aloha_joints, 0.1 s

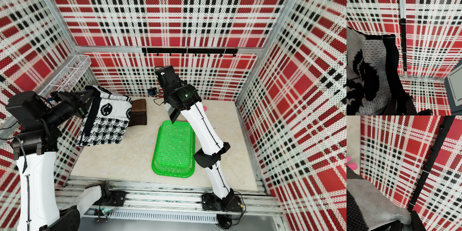R joints 44 126 165 -70 42 -85, 439 -49 447, 92 -5 -39, 39 25 89, 9. L joints 17 58 85 -34 41 -86, 296 277 497, 91 -41 -11, 10 -3 99, 9. Camera -90 -62 862, 62 3 -79, 4 -100 0
[0.291, 1.020, 1.483, -0.592, 0.715, -1.507, 0.10, 0.764, 2.194, 2.885, -1.223, 0.728, -1.479, 0.10]

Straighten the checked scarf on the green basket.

[0.291, 1.020, 1.483, -0.592, 0.715, -1.507, 0.00, 0.765, 2.194, 2.887, -1.219, 0.727, -1.484, 0.00]
